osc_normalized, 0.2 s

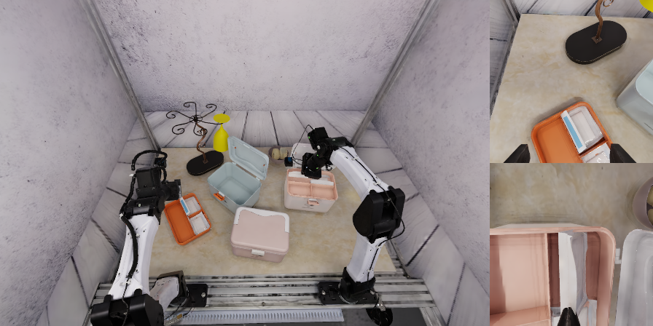R 427 -195 190, 28 17 -95, 96 -13 26, 1. L 329 349 245, 75 5 -65, 7 -100 0, 60. Camera -121 75 900, 65 -2 -76, -2 -100 1

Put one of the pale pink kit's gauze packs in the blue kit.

[-0.013, -0.003, 0.017, -0.003, 0.004, -0.002, 1.00, 0.000, 0.000, 0.000, 0.000, 0.000, 0.000, -0.31]
